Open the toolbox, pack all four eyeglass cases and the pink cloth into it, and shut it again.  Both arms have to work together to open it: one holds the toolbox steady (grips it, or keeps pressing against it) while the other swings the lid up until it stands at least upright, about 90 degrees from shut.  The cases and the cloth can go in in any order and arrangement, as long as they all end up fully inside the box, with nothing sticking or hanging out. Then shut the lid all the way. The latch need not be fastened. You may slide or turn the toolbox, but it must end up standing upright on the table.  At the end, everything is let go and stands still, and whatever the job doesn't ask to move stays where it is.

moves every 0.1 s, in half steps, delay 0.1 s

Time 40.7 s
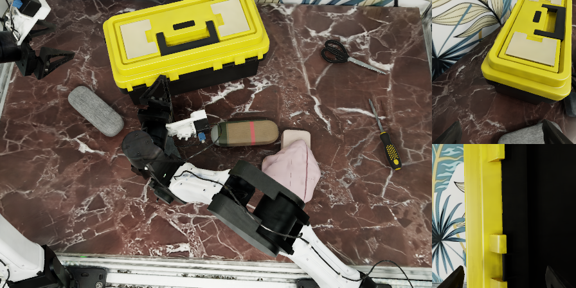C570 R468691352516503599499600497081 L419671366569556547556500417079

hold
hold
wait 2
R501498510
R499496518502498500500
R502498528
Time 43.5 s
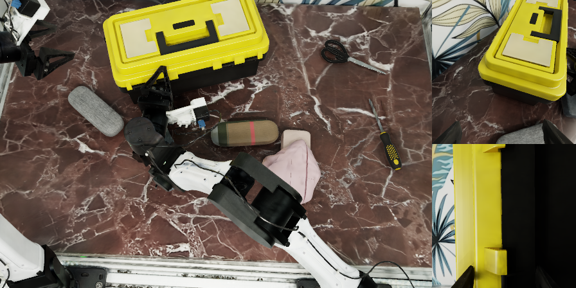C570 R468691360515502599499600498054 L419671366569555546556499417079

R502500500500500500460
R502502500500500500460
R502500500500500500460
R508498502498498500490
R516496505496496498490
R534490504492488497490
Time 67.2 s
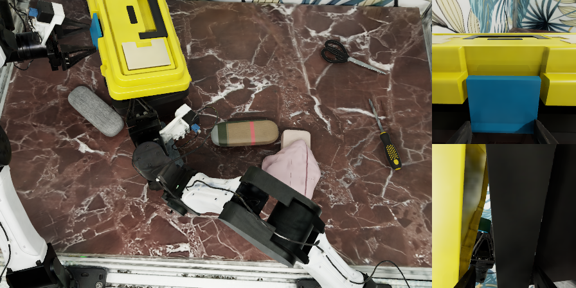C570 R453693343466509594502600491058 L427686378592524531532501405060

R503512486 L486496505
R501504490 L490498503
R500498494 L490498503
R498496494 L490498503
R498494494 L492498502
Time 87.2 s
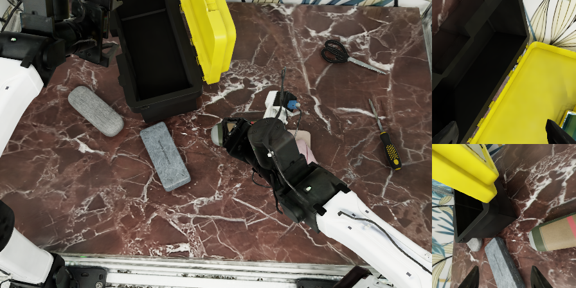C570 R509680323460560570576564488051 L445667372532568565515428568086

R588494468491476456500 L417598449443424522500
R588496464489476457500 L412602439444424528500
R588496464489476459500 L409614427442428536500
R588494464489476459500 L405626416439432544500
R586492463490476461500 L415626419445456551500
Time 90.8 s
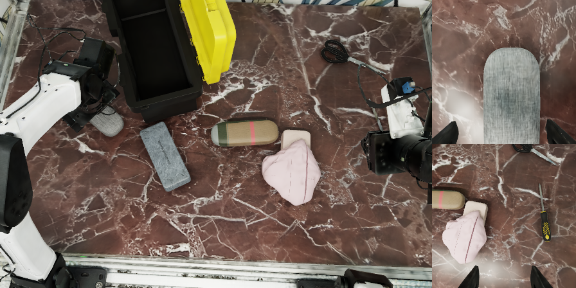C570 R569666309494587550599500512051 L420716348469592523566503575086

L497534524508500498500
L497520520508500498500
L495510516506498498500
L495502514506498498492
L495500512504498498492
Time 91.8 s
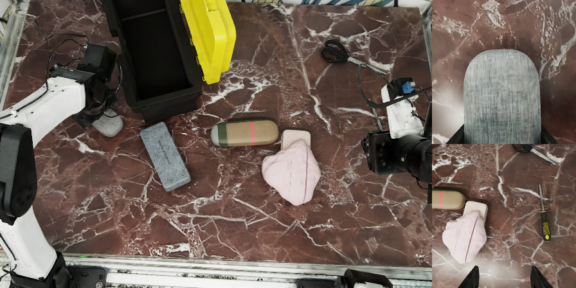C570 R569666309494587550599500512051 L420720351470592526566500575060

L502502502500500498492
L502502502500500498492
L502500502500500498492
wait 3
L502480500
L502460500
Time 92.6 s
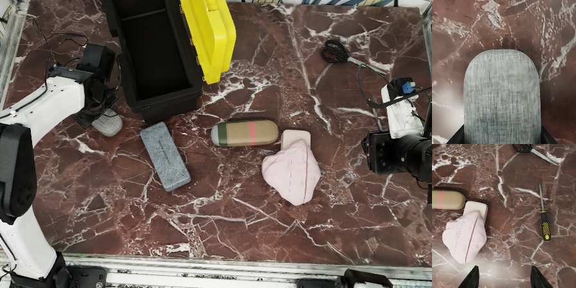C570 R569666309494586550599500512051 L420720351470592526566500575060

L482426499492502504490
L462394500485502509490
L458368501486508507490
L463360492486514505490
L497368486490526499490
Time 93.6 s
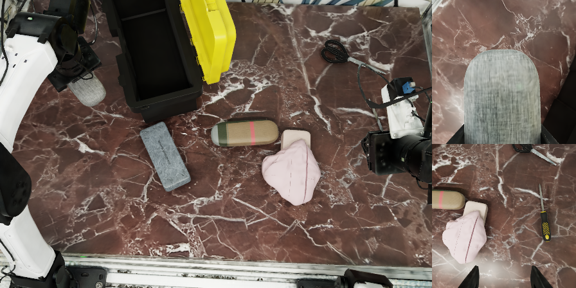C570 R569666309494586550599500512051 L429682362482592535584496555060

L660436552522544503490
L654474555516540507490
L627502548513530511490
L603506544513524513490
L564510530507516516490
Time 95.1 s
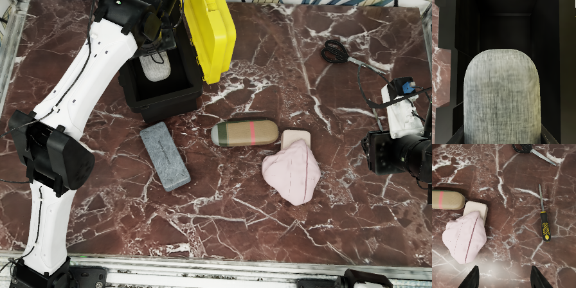C570 R569666309494586550599500512051 L460685374486588545596500529060

L504490500
L502490500
L500490500
L500490500
L500490500
L500490500
L500490500
L500492498
L500492498
hold
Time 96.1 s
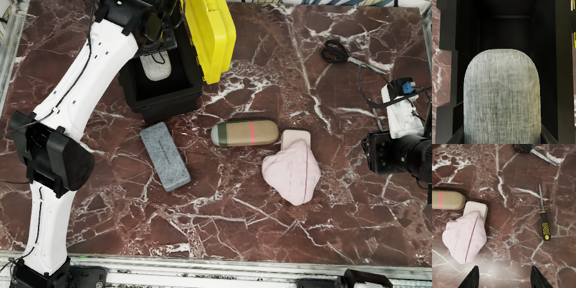C570 R569666309494586550599500512051 L461683374487588546596500529060

hold
L500506500
L500506500
L500506500
L500506500
L500506500
L500506500
L500506500
L502530498496502500490
L504552498494502500490
L506576496494502498490
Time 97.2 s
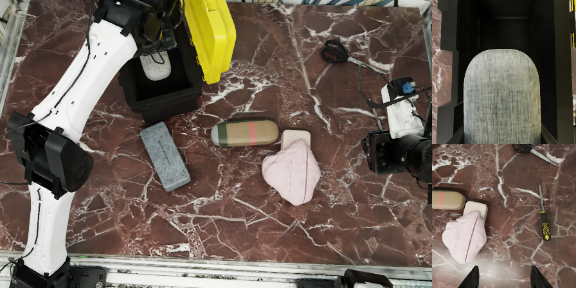C570 R569666309494586550599500512051 L460687374486588544596501528060

L508576500496502494490
L512572503500502492490
L515562509503500490490
L515552511505500490490
L515548511505500490490
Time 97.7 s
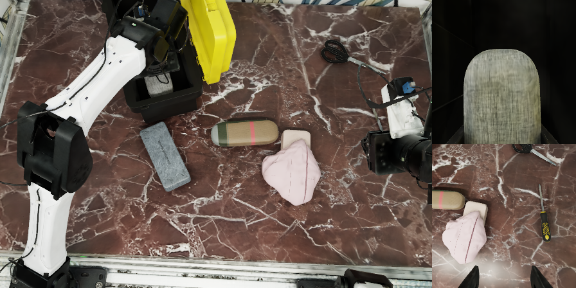C570 R569666309494586550599500512051 L460706371485591539596504527060

L513542509503500490490
L512542507502500492490
L512544503500500492490
L512552497498500494490
L510554493
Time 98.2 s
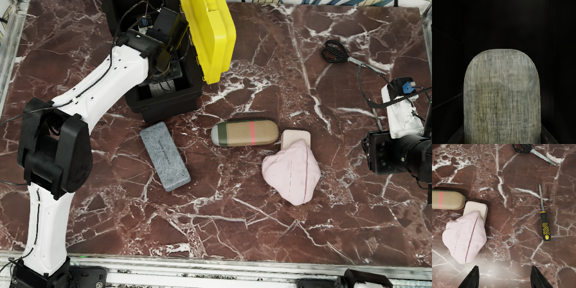C570 R569666309494586550599500512051 L461713372488591540596501527060

L507552492
L506540496
L506532498
L506524500
L506524498
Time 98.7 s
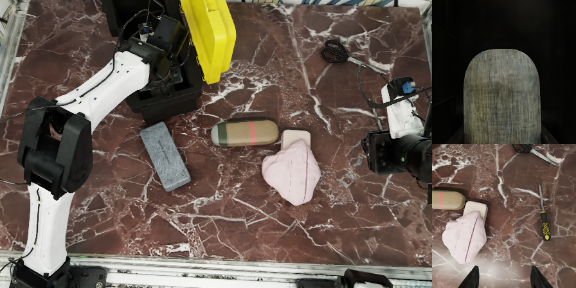C570 R569666309494586550599500512051 L461716371489591541596500527060

L504526496494498498490
L504526494494498498490
L504524494494498498490
L502522496
L502514498
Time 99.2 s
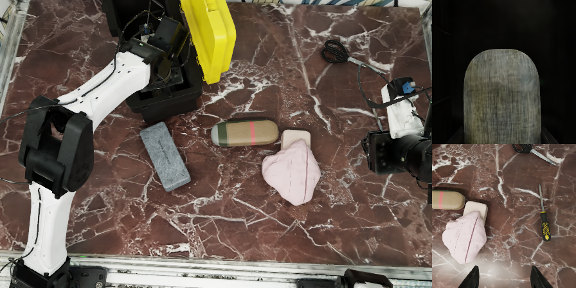C570 R569666309494586550599500512051 L462719371489592539596500527060

L500504500
hold
hold
L500500500500500500514
L500500500500500500510
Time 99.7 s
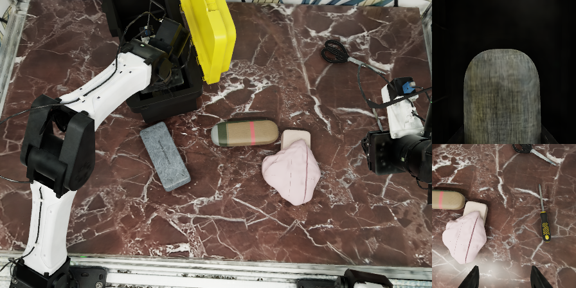C570 R569666309494586550599500512051 L462719371489592538596500527062

L500500500500500500507
hold
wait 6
L498478504
L496456506504500502500
L497422510
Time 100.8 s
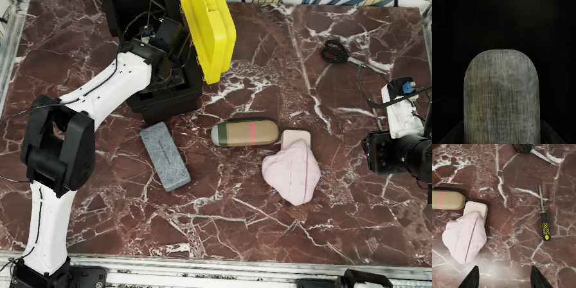C570 R569666309494586550599500512051 L462717372490591539596499527069

L493400508506500504500
L489378509508500505500
L484372503508500505500
L482366497508500507500
L482364495508500507500
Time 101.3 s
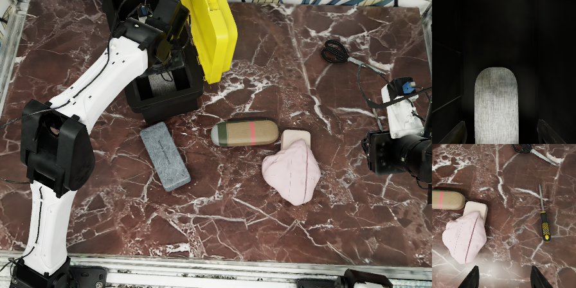C570 R569666309494586550599500512051 L463701375490590543596497528069

L486374469504512508500
L490392440497524510500
L502400400489544515500
L516382375489560511500
L527374354486576507500
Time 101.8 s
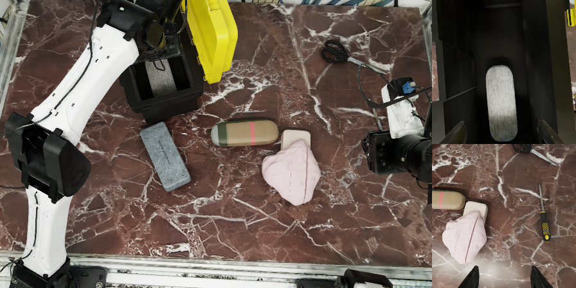C570 R569666309494586550599500512051 L465682367493590543599501513069

L531374346486584505500
L532394340482588505515
L532420334480592507515
L530448332479594509508
L528462332479594511500
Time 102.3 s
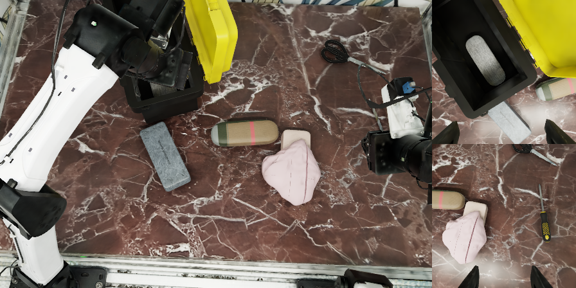C570 R569666309494586550599500512051 L473662340513593535593501462084

L525488346483588513500
L524506362489584515500
L523536392495578518500
L529548422501572518500
L548568465509566515500
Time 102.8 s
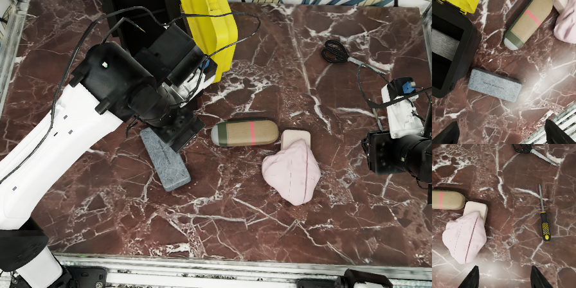C570 R569666309494586550599500512051 L480668315514598517562505422084

L568582496513564511500
L588594533512560505500
L600610560508558505500
L603616578502552500500
L603604584498550494500
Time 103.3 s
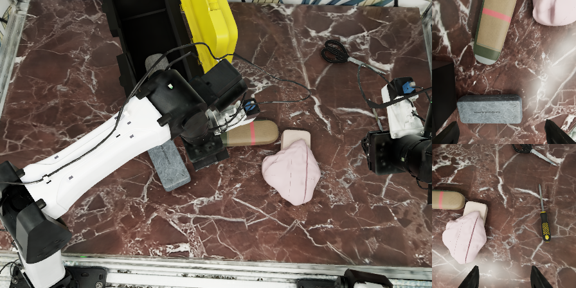C570 R569666309494586550599500512051 L498693321511599512527509404084

L589578577495546486500
L571564572491540483500
L543548551489532485500
L528538534487526487500
L513518511489520491500
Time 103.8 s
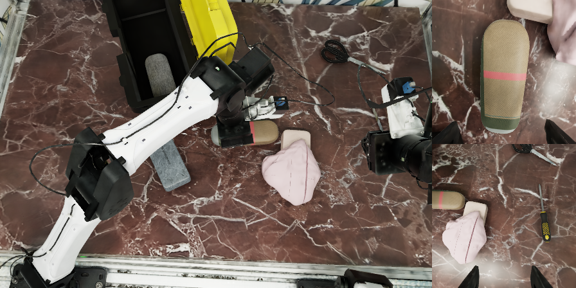C570 R569666309494586550599500512051 L509707333518598506511504401084

L506500498492514495500
L500492492494510496500
L498490494494506496500
L496496492494504498500
L496498492494504498500
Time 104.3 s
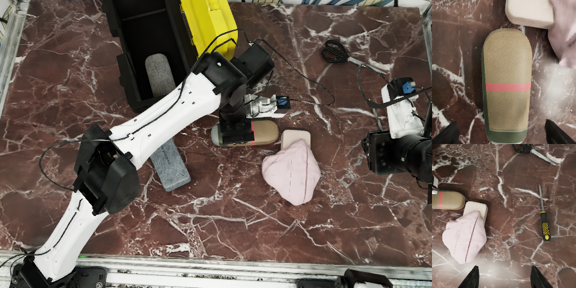C570 R569666309494586550599500512051 L511707334520598503506502400084

L496498496
L496498498
L496498500
hold
hold
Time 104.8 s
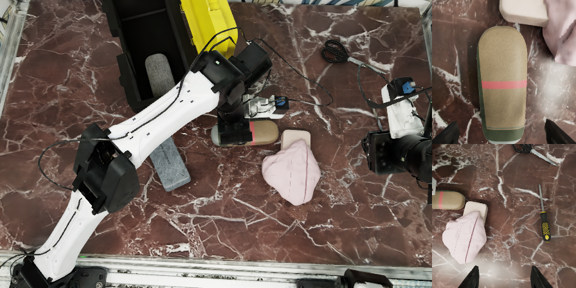C570 R569666309494586550599500512051 L510707333521598501505500400084

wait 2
L502524502
L504550506
L506566506
L508570507
L511562509
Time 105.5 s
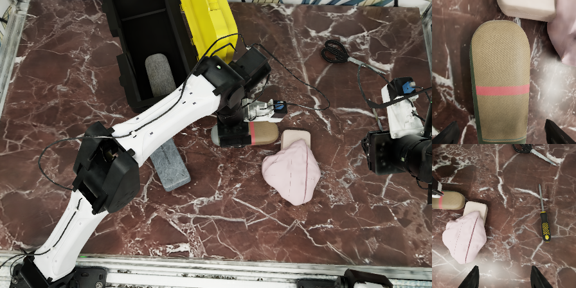C570 R569666309494586550599500512051 L510715333520598500505499400084

L511556509
L510540507
L506526506
L504518504502498500492
L502516502502498500492
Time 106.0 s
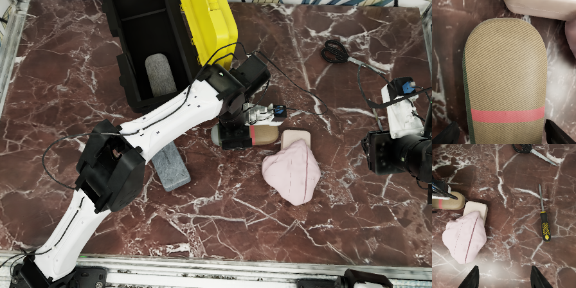C570 R569666309494586550599500512051 L511719334522598501505500400079

L500516500500498500483
L500514500500498502483
L500508500500498500483
L502506502500500500483
L500506500500500500483
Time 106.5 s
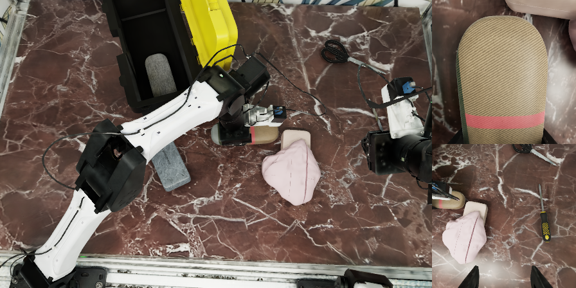C570 R569666309494586550599500512051 L511720334521598501505500400058

L500506500500500500483
L500504500500500500492
L500504500500500500492
L500504500500500502492
L500504500
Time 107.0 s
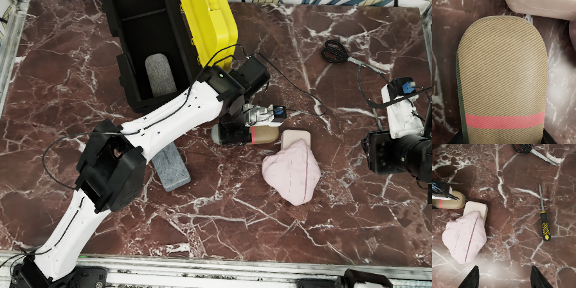C570 R569666309494586550599500512051 L511720334522598501505500400058

L500504500
L500504500
L500504500
L500504500
L500504500
L500504500
L498504500
L498504500
L498504500
L498504500
L496504500
L496484500
L498464500
L498458500502486502490
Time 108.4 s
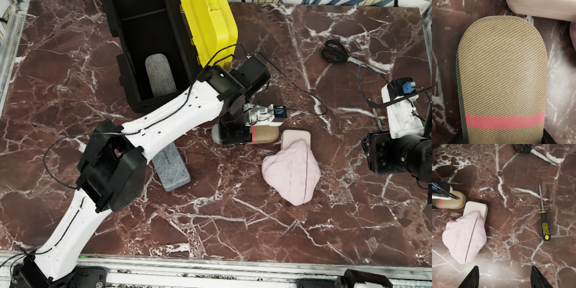C570 R569666309494586550599500512051 L511720334521598501505500400058

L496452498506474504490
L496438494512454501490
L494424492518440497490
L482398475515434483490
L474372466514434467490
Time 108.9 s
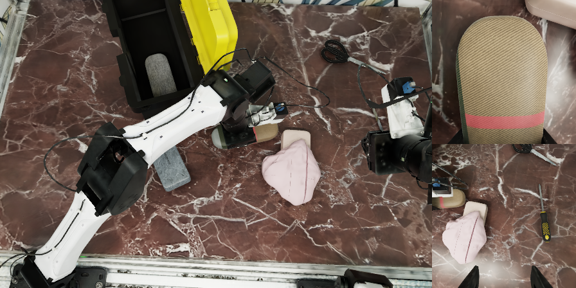C570 R569666309494586550599500512051 L510720331516598507528502404058

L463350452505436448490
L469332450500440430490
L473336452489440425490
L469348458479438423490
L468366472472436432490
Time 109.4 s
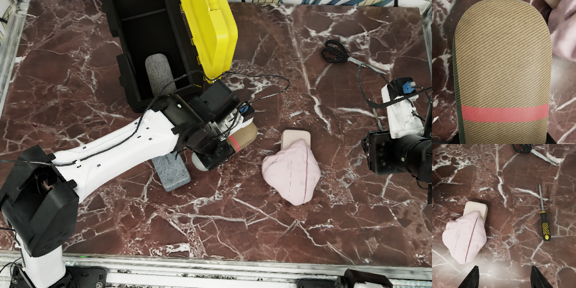C570 R569666309494586550599500512051 L496703317534594510562486423054

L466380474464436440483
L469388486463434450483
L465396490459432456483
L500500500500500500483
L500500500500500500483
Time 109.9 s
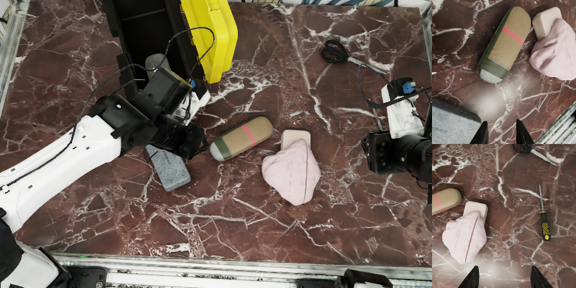C570 R569666309494586550599500512051 L488691317550586510580458457022

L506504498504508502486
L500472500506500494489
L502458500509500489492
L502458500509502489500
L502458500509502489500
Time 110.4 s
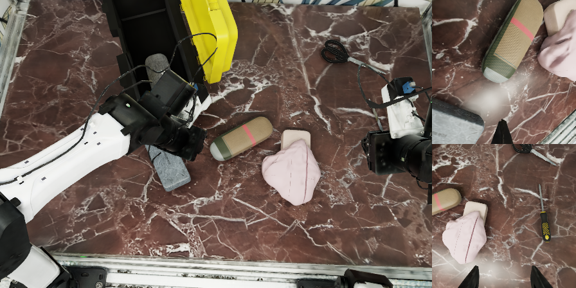C570 R569666309494586550599500512051 L489697316546589506580461455000

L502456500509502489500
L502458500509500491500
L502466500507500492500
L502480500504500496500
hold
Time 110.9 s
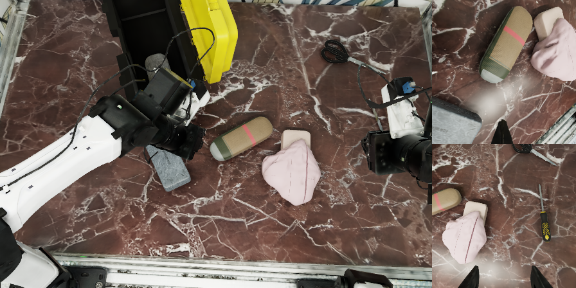C570 R569666309494586550599500512051 L489691317550586510579460453000

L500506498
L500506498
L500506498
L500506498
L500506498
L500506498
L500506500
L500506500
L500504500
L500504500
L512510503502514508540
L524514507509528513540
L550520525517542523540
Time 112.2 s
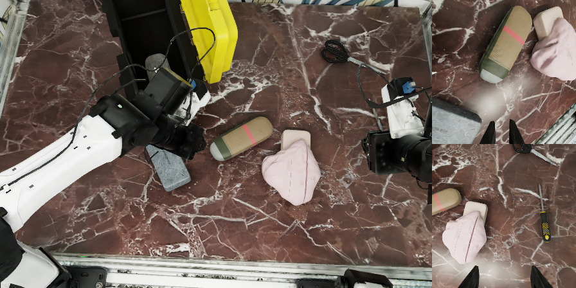C570 R569666309494586550599500512051 L490694317548588508578462451039

L565522540526550528540
L577526551532554532537
L571534554534556536518
L551540543530552538500
L534544532526548538500
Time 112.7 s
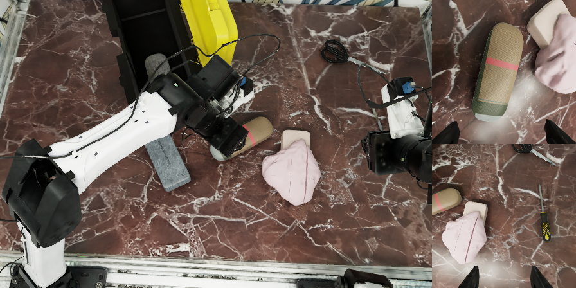C570 R569666309494586550599500512051 L507702327534594508562484423084

L511542515518538537500
L500540508514532535500
L492524504510520525500
L490508503507514516500
L490496503507508510500
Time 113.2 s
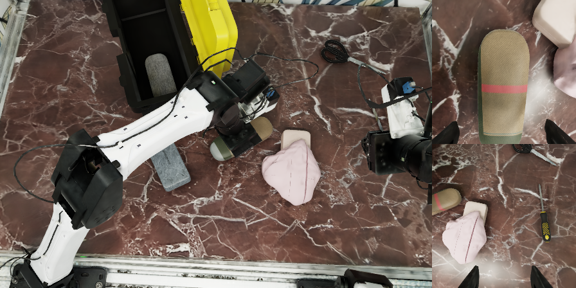C570 R569666309494586550599500512051 L509709328521597508552496414084

L496492504506506506500
L498492504506504504500
L498490504506504504500
L500490504504504504500
L502492502
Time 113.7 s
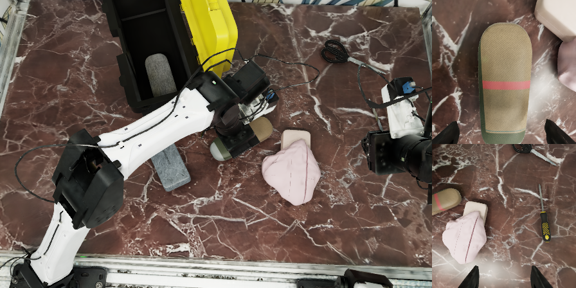C570 R569666309494586550599500512051 L508708329519598509550498413084

L504496500
L500506496
L498508496
L498508498
L498506500
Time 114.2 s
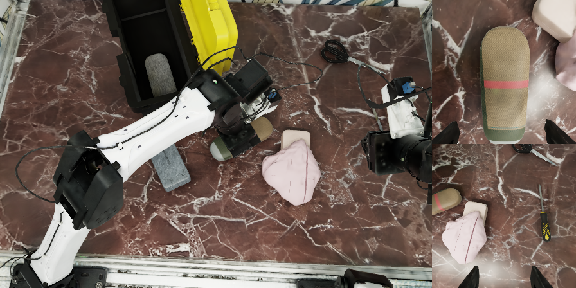C570 R569666309494586550599500512051 L508707329519598510549499413084

L500504500
hold
hold
hold
hold
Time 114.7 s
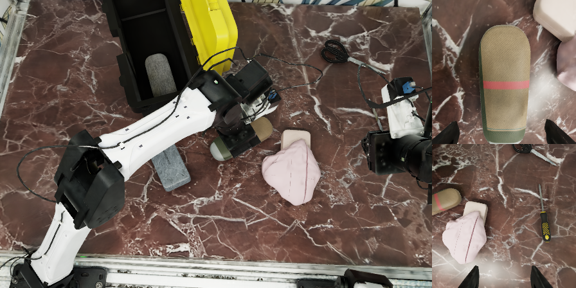C570 R569666309494586550599500512051 L508708329519598510549499413084

L502526502
L504552504502502498500
L504568504
L506572504
L513556509
L515544511504502496500
L511524509
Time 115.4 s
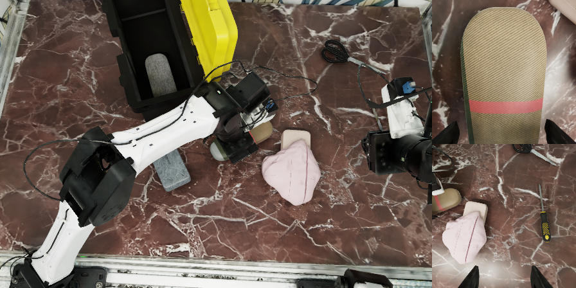C570 R569666309494586550599500512051 L509720329518598509548499412084

L506514506
L502508502502502498492
L500506500502502498492
L500508500500500500483
L500504500500500500483
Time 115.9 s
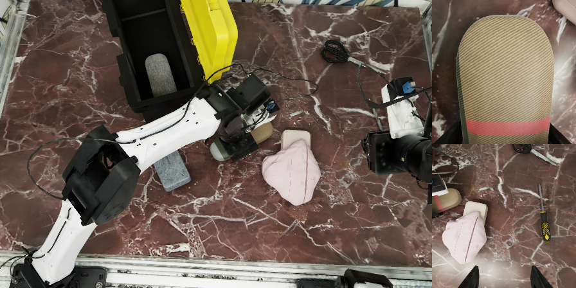C570 R569666309494586550599500512051 L509722329519598509548499412070

L502498502502500498483
L502498502502500500483
L500498502500500500483
L500498500500500500492
L500498500500500500492
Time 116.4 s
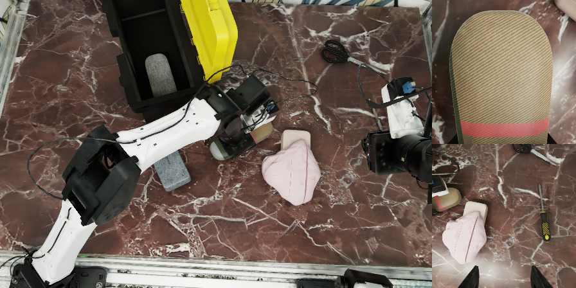C570 R569666309494586550599500512051 L509722329519598510548500412058

L500498500500500500492
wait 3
L500478500
L500460500
L493422508510498505490
L489388521521494511490
L483348523535494512490
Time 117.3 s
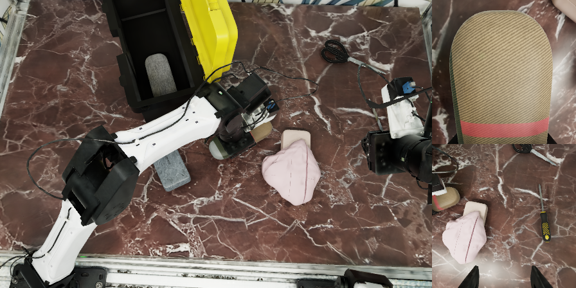C570 R569666309494586550599500512051 L509718330515598511548503412058

L479316519543496513490
L473296510549498511490
L470282508553498507490
L462284508556498505490
L454290509558496504490
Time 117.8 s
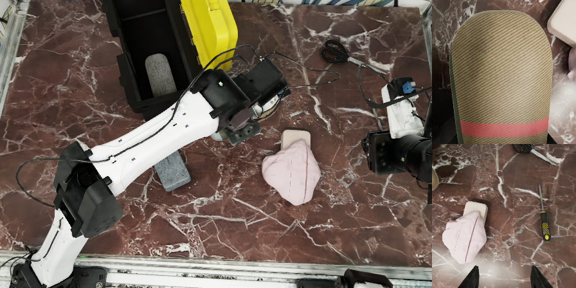C570 R569666309494586550599500512051 L508687332510592537546529416058

L447296515560492502490
L441298522562488500490
L432304538564476494490
L423308553567468490490
L412332572563456486490
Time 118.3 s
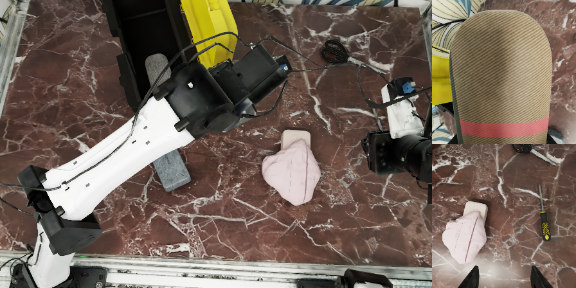C570 R569666309494586550599500512051 L500657336506575566550555433058

L407350584561448480490
L396378607556438472490
L381400624554430465490
L374426630548428459490
L376450628543430453490
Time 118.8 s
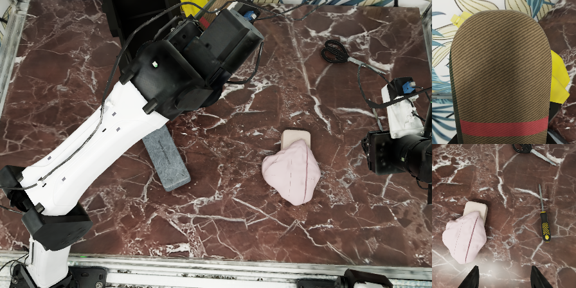C570 R569666309494586550599500512051 L483643355486555582570564469058

L383484623533438452490
L393514621525444450490
L405544620517452447490
L415564619510460441490
L437576616508470433490
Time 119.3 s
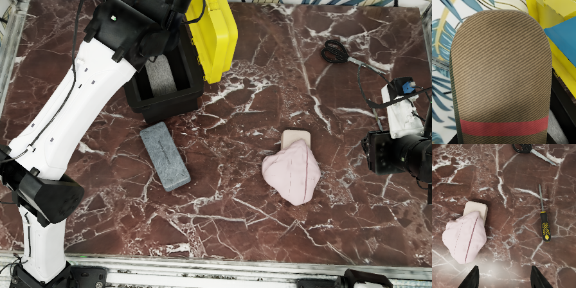C570 R569666309494586550599500512051 L459648378469553579589546504058

L455584615508476427490
L485588611512480429490
L505590610516484435490
L518574595521484447490
L521556585523484456490
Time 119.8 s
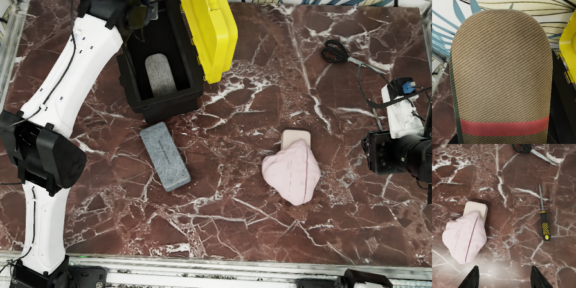C570 R569666309494586550599500512051 L451674397476565572597517517058

L514526567524486466490
L507504556524486472490
L501478542525490478490
L496464532523492483490
L496464526519494487490
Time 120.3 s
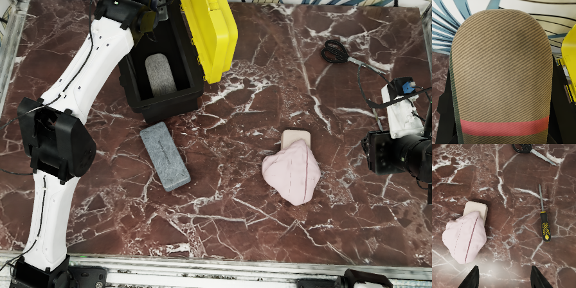C570 R569666309494586550599500512051 L454682404480563575597505522058

L493470518513494489490
L491472517511494491490
L491472515511494491490
L493472514512496493490
L497476512510498493490
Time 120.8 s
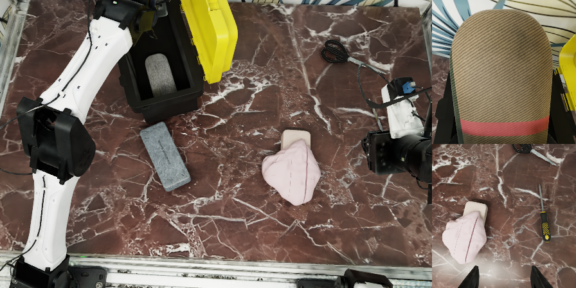C570 R569666309494586550599500512051 L453681405480562576597501524058

L500480506508498496490
L502484502
L502486500
L502488498
L502488498
